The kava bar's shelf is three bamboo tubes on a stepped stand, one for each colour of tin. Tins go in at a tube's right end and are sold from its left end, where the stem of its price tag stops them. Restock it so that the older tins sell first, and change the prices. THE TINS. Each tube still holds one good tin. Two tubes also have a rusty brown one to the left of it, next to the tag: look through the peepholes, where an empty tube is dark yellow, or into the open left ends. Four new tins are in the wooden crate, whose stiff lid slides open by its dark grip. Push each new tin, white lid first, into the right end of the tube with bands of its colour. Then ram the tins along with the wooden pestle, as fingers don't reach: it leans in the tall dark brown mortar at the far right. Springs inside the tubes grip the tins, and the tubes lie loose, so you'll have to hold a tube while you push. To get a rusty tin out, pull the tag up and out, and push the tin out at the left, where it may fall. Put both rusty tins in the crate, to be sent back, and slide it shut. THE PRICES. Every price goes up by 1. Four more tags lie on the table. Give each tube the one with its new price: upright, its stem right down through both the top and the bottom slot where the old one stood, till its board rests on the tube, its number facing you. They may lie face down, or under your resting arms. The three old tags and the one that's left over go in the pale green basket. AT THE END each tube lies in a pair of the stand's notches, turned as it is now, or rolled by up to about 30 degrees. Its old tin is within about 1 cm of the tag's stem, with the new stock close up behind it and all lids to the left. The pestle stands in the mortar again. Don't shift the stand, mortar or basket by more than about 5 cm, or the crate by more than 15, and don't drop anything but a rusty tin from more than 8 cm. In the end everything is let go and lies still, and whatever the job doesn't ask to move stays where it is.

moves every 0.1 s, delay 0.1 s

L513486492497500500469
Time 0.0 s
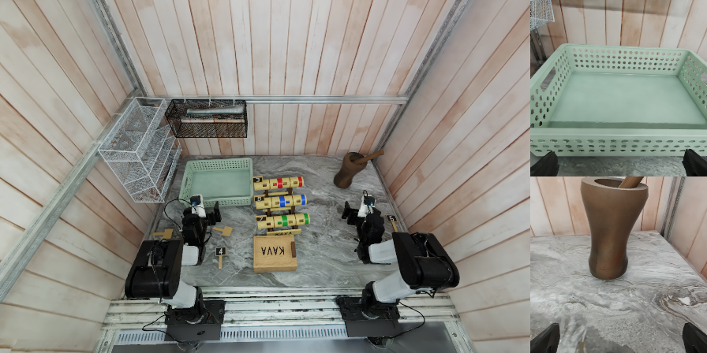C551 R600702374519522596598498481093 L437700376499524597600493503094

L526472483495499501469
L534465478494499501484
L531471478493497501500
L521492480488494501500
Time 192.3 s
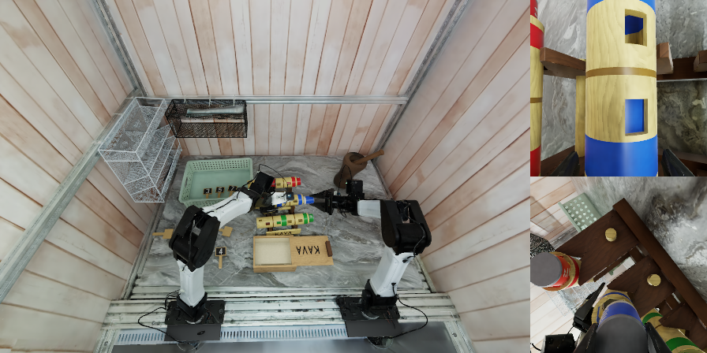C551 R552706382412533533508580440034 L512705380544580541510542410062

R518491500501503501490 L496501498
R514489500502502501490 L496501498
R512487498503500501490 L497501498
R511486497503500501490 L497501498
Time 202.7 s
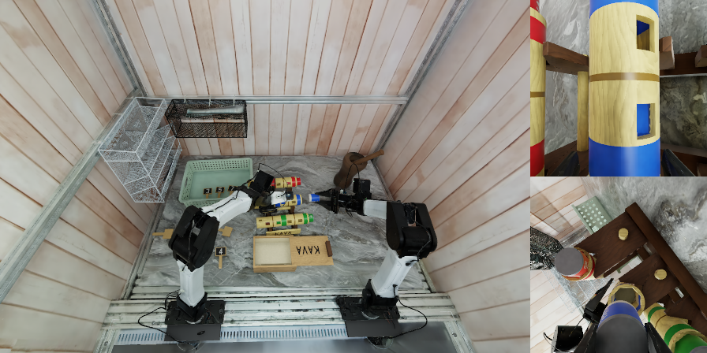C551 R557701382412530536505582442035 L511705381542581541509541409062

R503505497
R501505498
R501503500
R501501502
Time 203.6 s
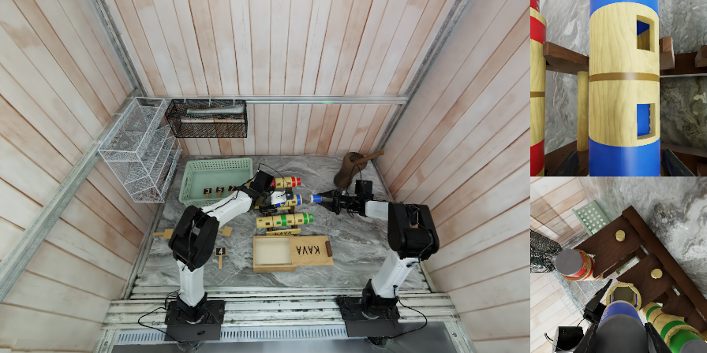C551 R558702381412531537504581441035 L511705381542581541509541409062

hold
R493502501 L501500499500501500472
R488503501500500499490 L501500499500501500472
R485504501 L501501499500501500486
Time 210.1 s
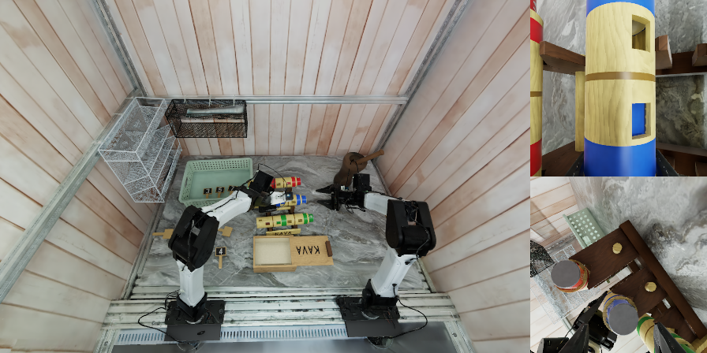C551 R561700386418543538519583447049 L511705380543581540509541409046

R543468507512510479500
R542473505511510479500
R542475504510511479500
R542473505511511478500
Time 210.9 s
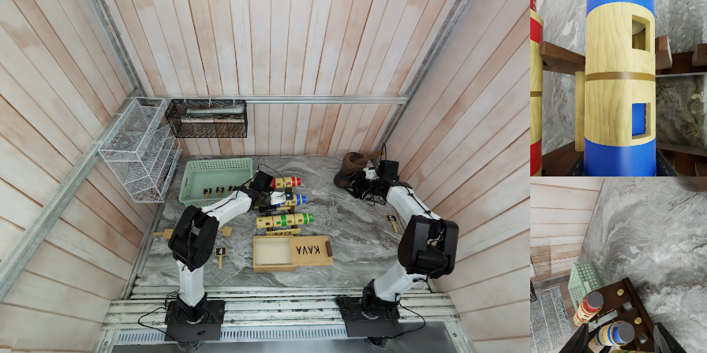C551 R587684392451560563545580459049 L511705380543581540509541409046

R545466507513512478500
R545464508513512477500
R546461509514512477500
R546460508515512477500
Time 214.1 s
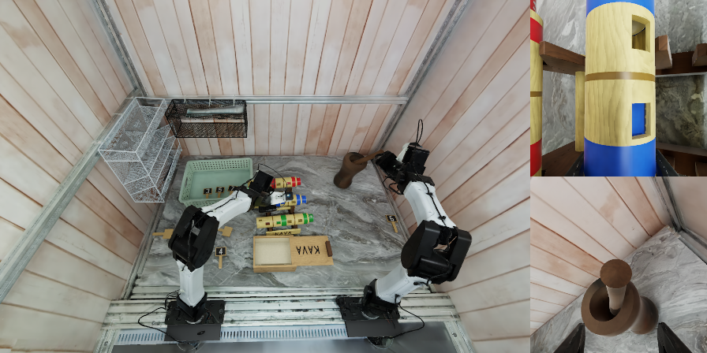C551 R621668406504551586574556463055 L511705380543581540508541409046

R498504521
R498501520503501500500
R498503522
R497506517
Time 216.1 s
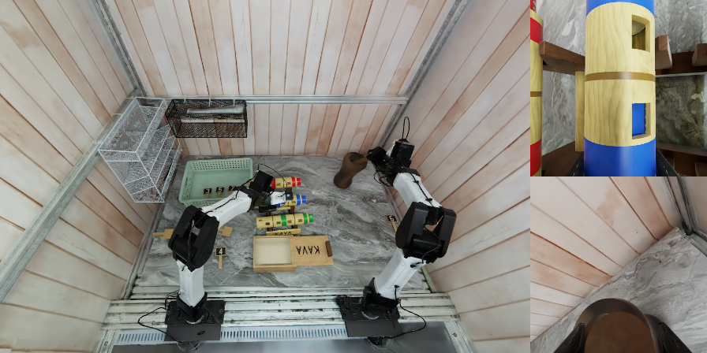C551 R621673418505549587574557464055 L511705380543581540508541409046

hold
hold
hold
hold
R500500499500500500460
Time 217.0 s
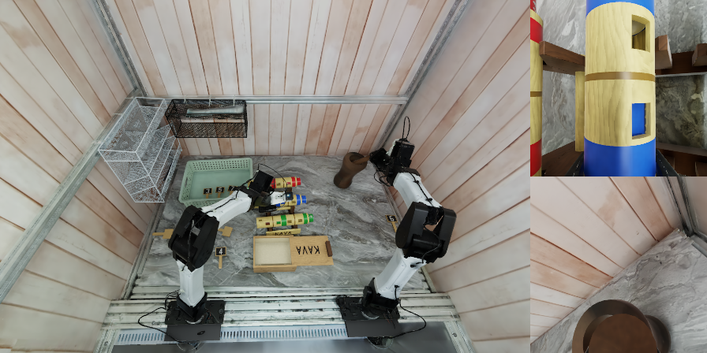C551 R621672418505549587574557464022 L511705380543581540508541409046

R500501499500500500489
R506487497
R510474495
R514461493
R515452492
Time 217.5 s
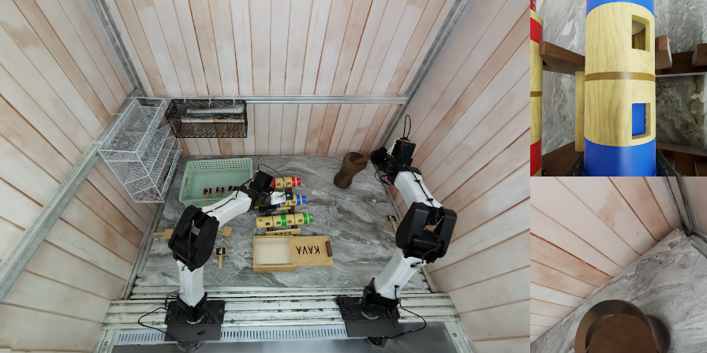C551 R622669418505549587574557464022 L511705380543581540508541409046

R515450489
R513452487
R513451485497498501490
R514451485496498501490
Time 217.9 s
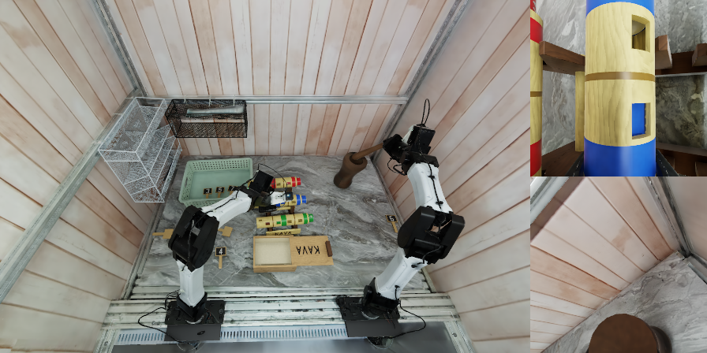C551 R628650417507545589574558465022 L511705380543581540508541409046

R498466479493496507490
R481481473490494513490
R476501476489494513490
R471519478488494517490
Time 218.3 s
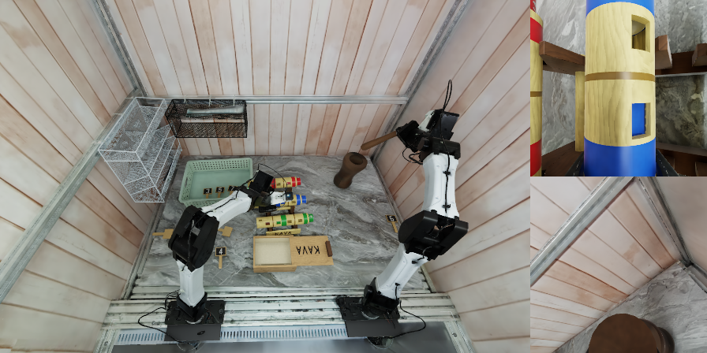C551 R630635413505546589573560465022 L511705380543581540508541409046

R468529479490494519490
R467527480492494518490
R464523478494493519490
R463512479498493518490
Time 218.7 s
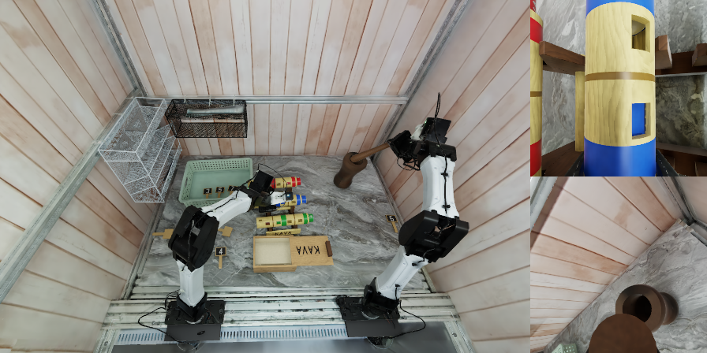C551 R623648409494558581563566458022 L511705380543581540508541409046

R465507479500494517490
R465508482501494517490
R466511484501494518490
R468512485501494518490
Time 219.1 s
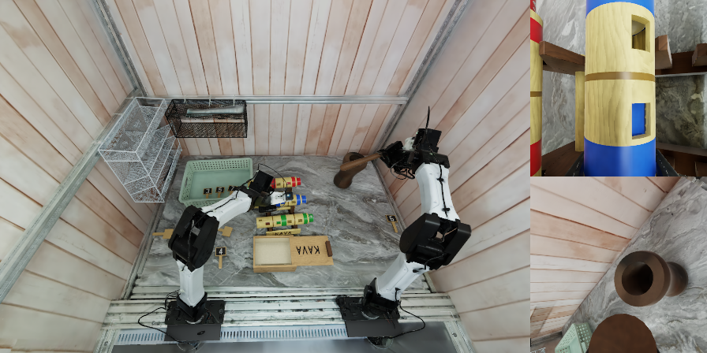C551 R615658403482561577553572456022 L511705380543581540508541409046

R469515485501494519490
R468516486501493519490
R470513486501493518490
R471514487501493519490
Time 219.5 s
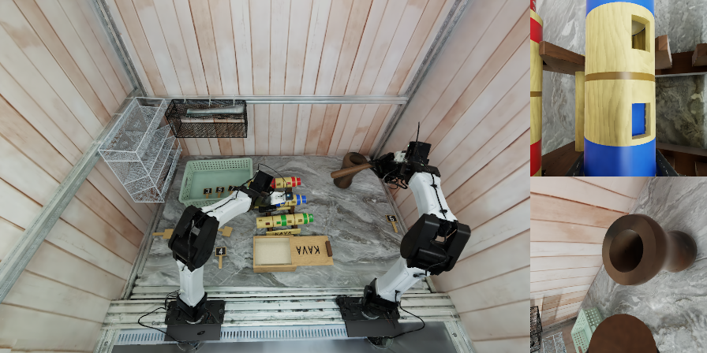C551 R609669400470560574541578453022 L511705380543581540508541409046

R472516487501494519490
R474516487501494519490
R475518488500494519490
R477517489501493519490
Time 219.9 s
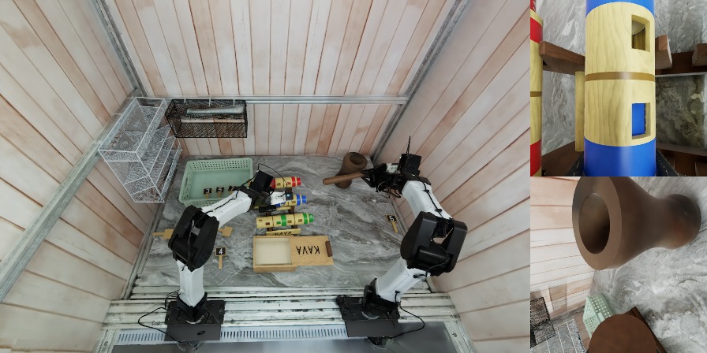C551 R603680397458558570528582450022 L511705380543581540508541409046

R479518490500493518490
R483513492500494515490
R485514493499494514490
R487515493498495513490
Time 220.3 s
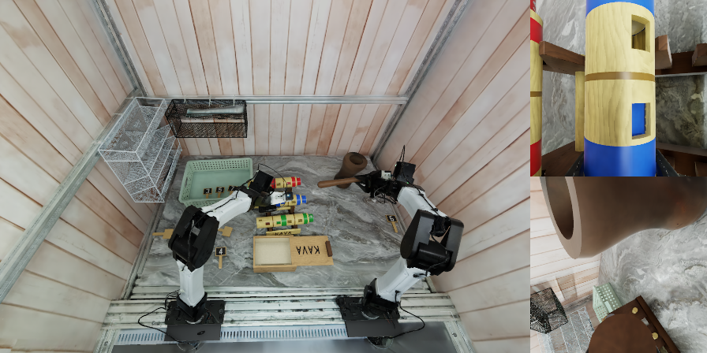C551 R599686395449552569519585451022 L511705380543581540508541409046

R487518491497495513490
R487518491497495512490
R488515491497495511490
R490511491498496510490
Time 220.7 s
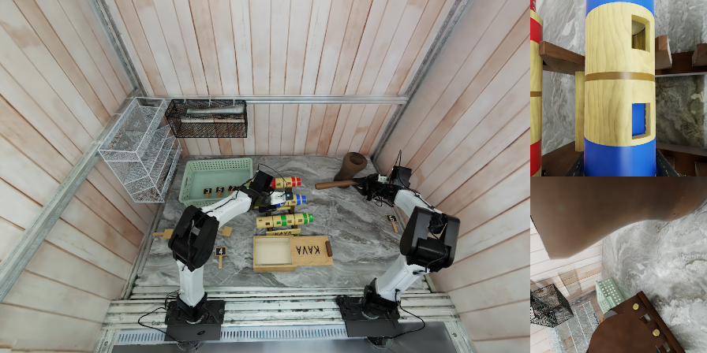C551 R597691395444549567514585450022 L511705380543581540508541409046

R490510491498496509490
R490511490497496509490
R491512491497496509490
R491511490497496509490
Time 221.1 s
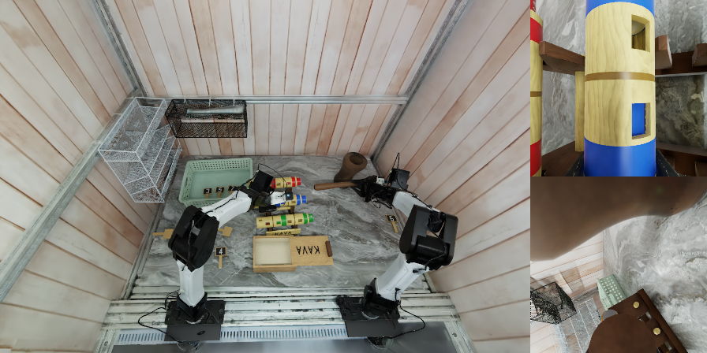C551 R596693395442546567511586450022 L511705380543581540508541409046

R492509490497496508490
R493506490497497507490
R494504491498497506490
R494504491497497506490
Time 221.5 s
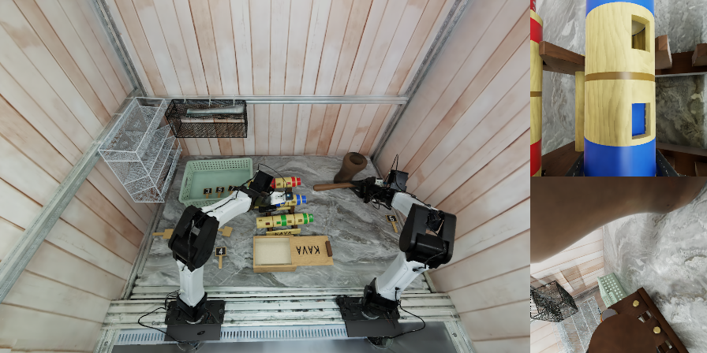C551 R595695395440545566509586450022 L511705380543581540508541409046

R494504490497497506490
R494505490497497506490
R495505491497497505490
R497503493498498504490
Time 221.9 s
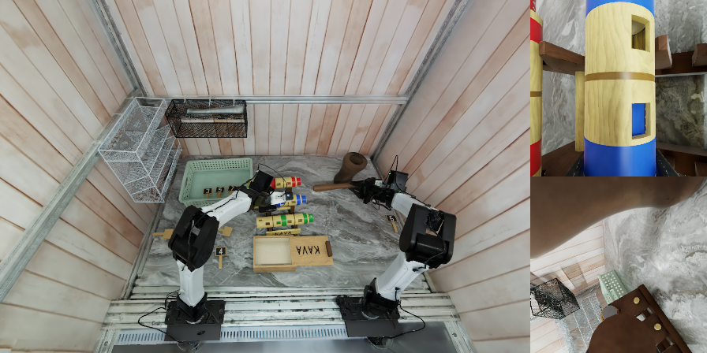C551 R594695394438544565508586449022 L511705380543581540508541409046

R498502496
R498502497
R499502498
hold
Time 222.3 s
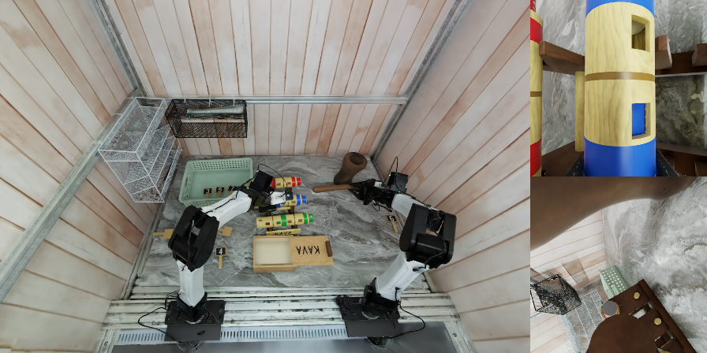C551 R593695392436542564506586449022 L511705380543581540508541409046

hold
hold
hold
R496511494
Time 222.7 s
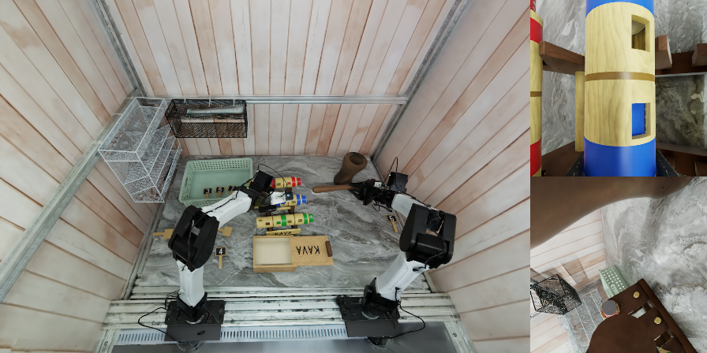C551 R593695392436543564506586449022 L511705380543581540508541409046

R492521488499499499490
R488524486
R488517491503499497490
R488505499506499496490
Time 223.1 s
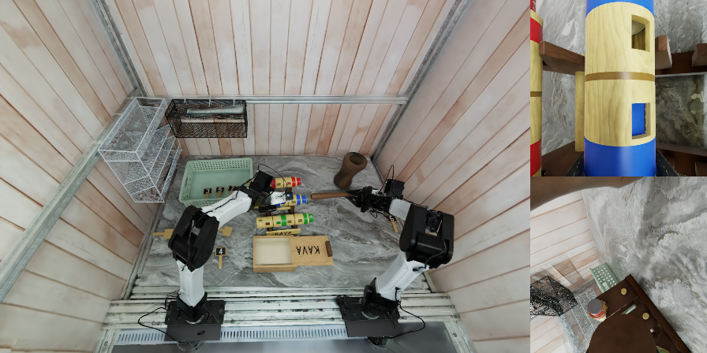C551 R591705386435545561504582443022 L511705380543581540508541409046

R487497504507500496490
R486491507507500496490
R486490507506501496490
R485488507506502496490
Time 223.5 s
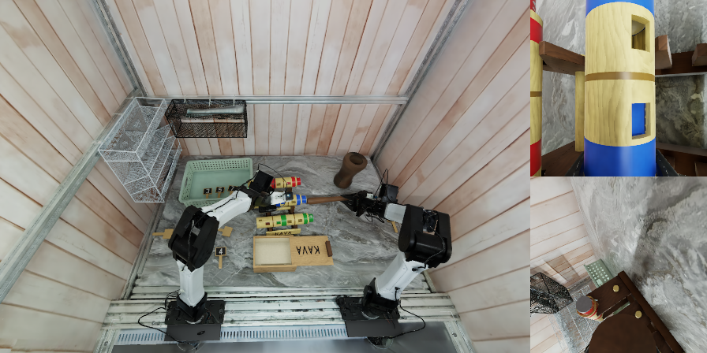C551 R586707385433544560505583444022 L511705380543581540508541409046

R482487506506501496490
R479486505506501496490
R479485505506500497490
R479486504506501497490
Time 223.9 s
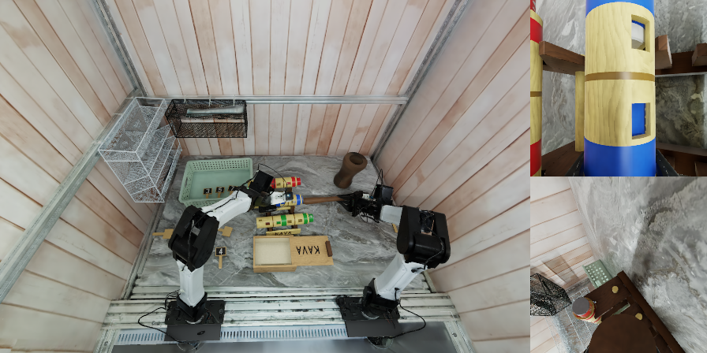C551 R582707385434545560505582444022 L511705380543581540508541409046

R479486504506501497490
R478486503506500497490
R477487503506500497490
R477489502505499497490
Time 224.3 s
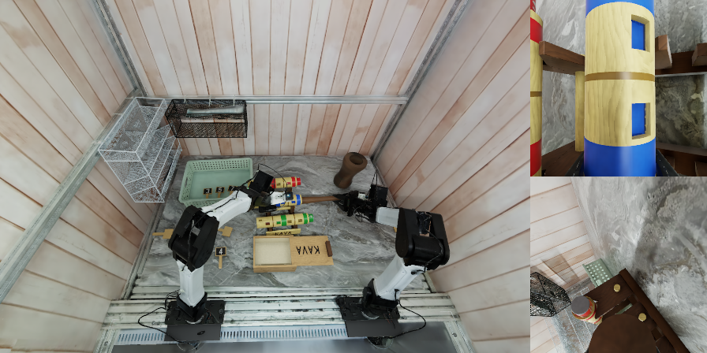C551 R577707385435545562504583444022 L511705380543581540508541409046

R477490501505499497490
R476490501505499497490
R475490500505499497490
R475490500505499497490
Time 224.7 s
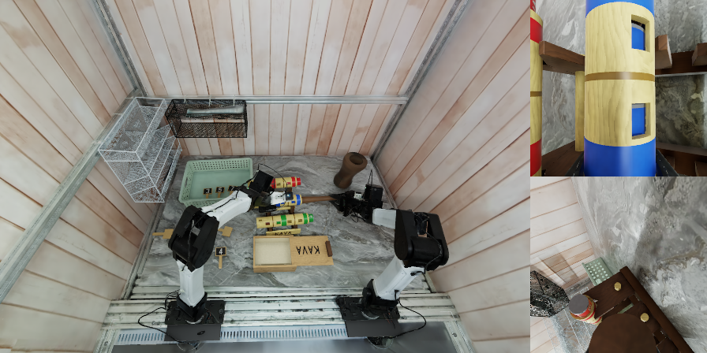C551 R573706385436545562504583444022 L511705380543581540508541409046

R474490500505499497490
R475491500505499498490
R474491499505499498490
R475490499505499498490
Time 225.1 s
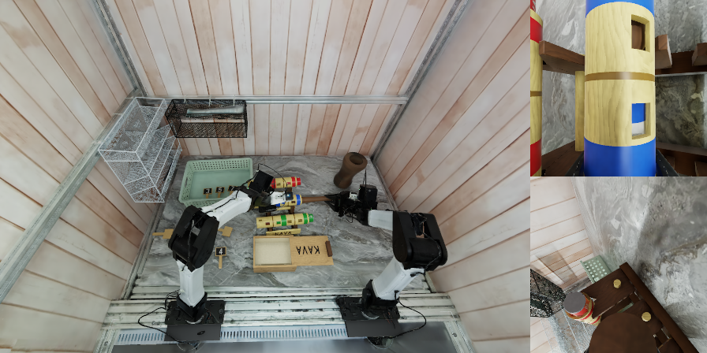C551 R568707385436545562505583444022 L511705380543581540508541409046

R477490500505499497490
R478490500505499497490
R480490500505499497490
R483490500505499498490
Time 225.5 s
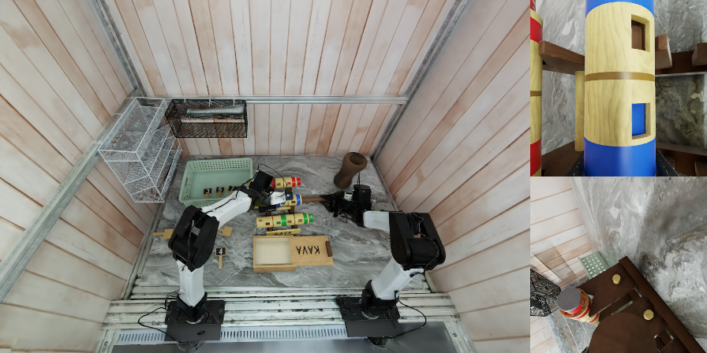C551 R562707384435546561505583444022 L511705380543581540508541409046

R485491499505500498490
R485491499506500498490
R483490500506499497490
R483490500506499497490
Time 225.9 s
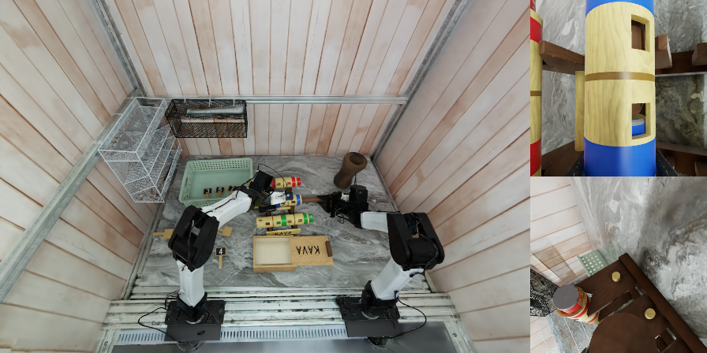C551 R559707384436545562505583444022 L511705380543581540508541409046

R486490500506499497490
R490490500505499497490
R492491500505499497490
R493491501505499497490
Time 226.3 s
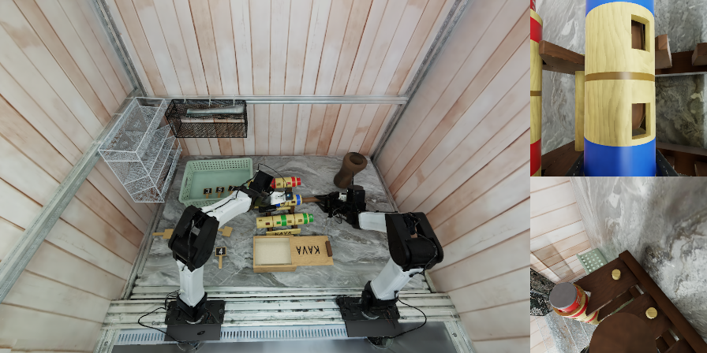C551 R557707384436545562505583444022 L511705380543581540508541409046

R493491501505499497490
R493491500505499497490
R494491501505499498490
R496493501504499498490
R499495501503500499490
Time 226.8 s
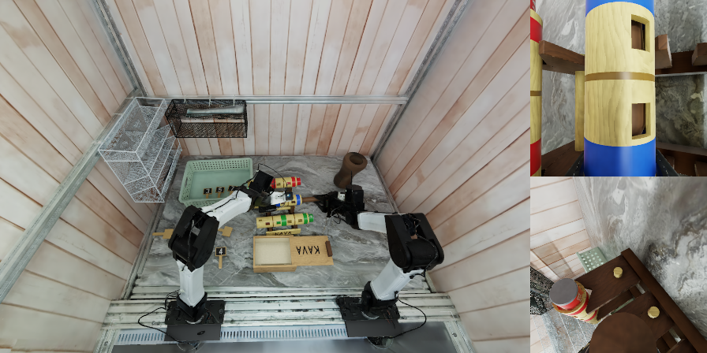C551 R556706384436545562507584446022 L511705380543581540508541409046

R500495501
R500496501
R499497501
R500497501
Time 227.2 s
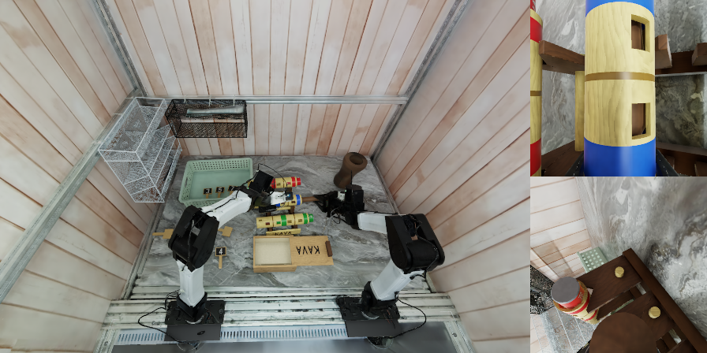C551 R555705384437545563508584447022 L511705380543581540508541409046

R500498501
R500497501
R500498501
R500497501
R499498501
R500498501
R500498501
R500498501
R514498502
R529498504
R533498504
R542499505
R543500505
R535499505
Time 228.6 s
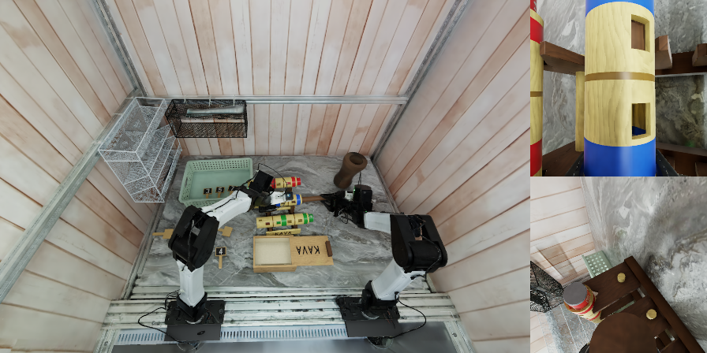C551 R566704384436543564507586449022 L511705380543581540508541409046

R538500506 L501500500498500500490
R537502505 L502501500496500500490
R534504504497499501490 L503501500495500500490
R533506503496499501490 L502502498494500500490
